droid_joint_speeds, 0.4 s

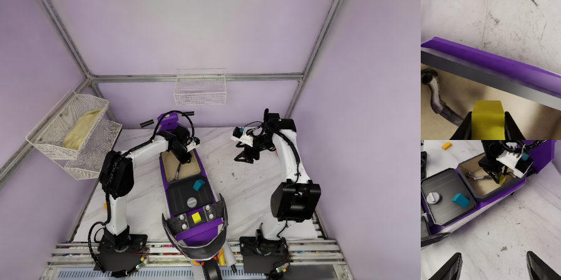R joints -3 93 97 -85 -46 -78, 308 -193 267, 13 71 -69, 98 -19 -1, 71. L joints -30 118 97 -53 6 20, 390 56 90, 20 -24 -95, -77 -63 -1, 29. Camera -142 -89 869, 65 2 -76, 2 -100 -1

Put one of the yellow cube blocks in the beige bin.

[0.00, 0.00, 0.00, 0.00, 0.00, 0.00, 0.23, 0.00, 0.02, -0.11, 0.06, 0.00, 0.01, 0.82]
